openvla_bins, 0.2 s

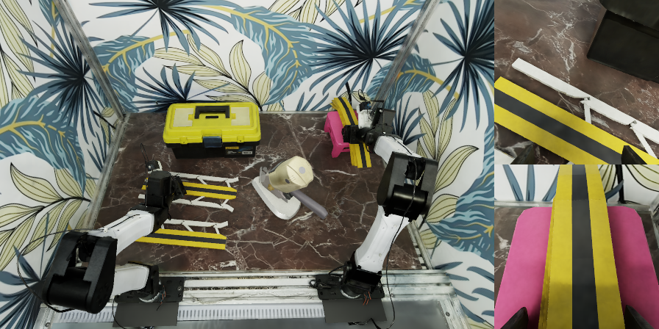R 412 -131 1032, -8 -28 96, 100 -5 7, 75. L -274 69 937, -11 -30 95, 94 -35 -1, 67. Camera 891, 1 -56 -83

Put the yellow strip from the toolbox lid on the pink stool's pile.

126 126 113 122 125 128 223 139 141 119 109 135 101 193
